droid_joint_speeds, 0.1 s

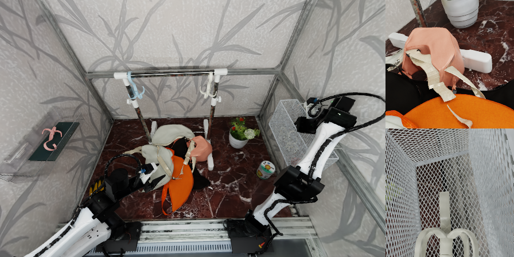R joints -43 106 128 -79 -22 -28, 353 -546 342, 64 -8 -77, -14 -99 -2, 35. L joints -37 35 27 -9 14 16, 200 103 230, 60 -74 -30, -80 -56 -21, 54. Camera -116 -52 897, 65 0 -76, -2 -100 -1

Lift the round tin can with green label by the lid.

[-0.07, -0.23, -0.13, 0.11, -0.24, 0.00, 0.62, 0.00, 0.00, 0.00, 0.00, 0.00, 0.00, 0.41]
